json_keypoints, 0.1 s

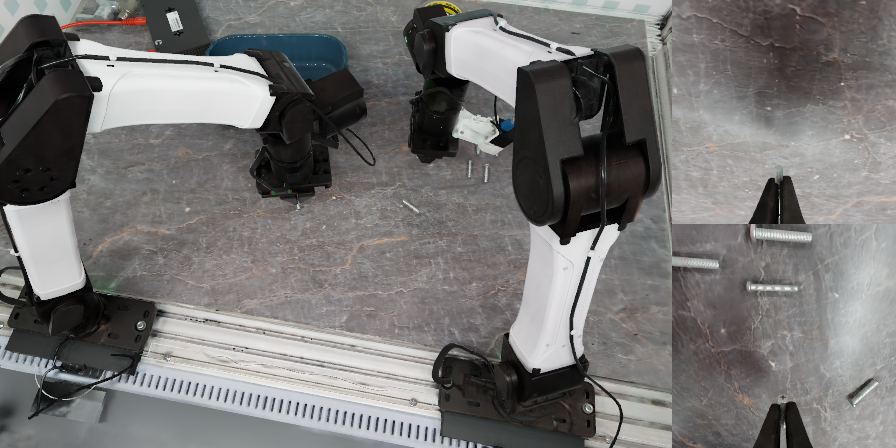R 341 -146 45, -1 0 -100, -100 -7 1, 3. L 229 40 48, -1 1 -100, 29 -96 -1, 4. Camera -112 -89 728, 41 8 -91, 18 -98 -1
{"right": {"points": [342.4, -145.5, 164.8, 352.4, -145.1, 44.7, 329.6, -146.7, 44.9]}, "left": {"points": [230.1, 39.2, 167.5, 232.5, 28.5, 47.4, 225.6, 51.5, 47.6]}}

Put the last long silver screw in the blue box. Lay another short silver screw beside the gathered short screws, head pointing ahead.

{"right": {"points": [343.3, -176.8, 162.6, 351.2, -174.3, 42.4, 333.0, -182.6, 42.7]}, "left": {"points": [272.4, 64.0, 212.6, 278.6, 53.3, 92.8, 273.9, 72.8, 92.5]}}
